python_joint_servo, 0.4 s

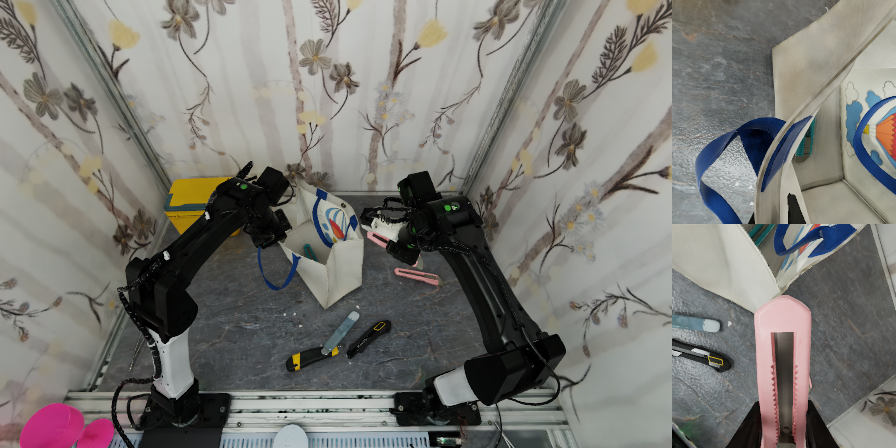R joints 16 83 96 -78 -3 -47, 301 -203 279, 36 17 -92, 85 -46 26, 28. L joints -28 113 113 -75 3 -57, 378 98 201, 22 -14 -97, 44 -87 23, 13. Camera -126 -51 892, 63 -1 -78, -1 -100 1
right.servo_j([0.286, 1.456, 1.669, -1.362, -0.048, -0.819])
right.gripper.move(0.028)
left.servo_j([-0.485, 1.967, 1.976, -1.317, 0.053, -0.996])
left.gripper.move(0.013)

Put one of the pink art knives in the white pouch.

right.servo_j([0.371, 1.596, 1.911, -1.368, -0.099, -0.633])
right.gripper.move(0.000)
left.servo_j([-0.484, 1.964, 1.976, -1.316, 0.044, -0.996])
left.gripper.move(0.000)
